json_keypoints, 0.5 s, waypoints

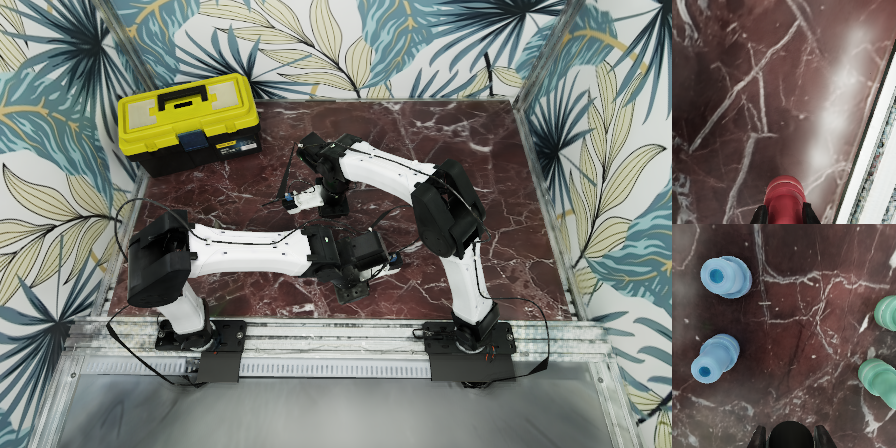R 290 19 71, 0 16 -99, 98 19 3, 24. L 101 -54 79, 9 -29 -95, -96 -27 -1, 17. Camera -159 -24 879, 46 2 -89, 1 -100 -2
{"right": {"points": [290.2, -0.4, 189.4, 268.6, 14.6, 70.2, 312.1, 22.9, 71.6]}, "left": {"points": [90.3, -19.4, 193.0, 83.5, -58.9, 78.4, 118.8, -49.2, 78.8]}}

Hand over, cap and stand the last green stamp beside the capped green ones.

{"right": {"points": [288.1, -2.6, 198.1, 279.5, 17.0, 79.6, 299.2, 20.6, 80.5]}, "left": {"points": [88.7, -19.0, 203.2, 90.8, -58.9, 89.6, 110.0, -53.6, 89.9]}}
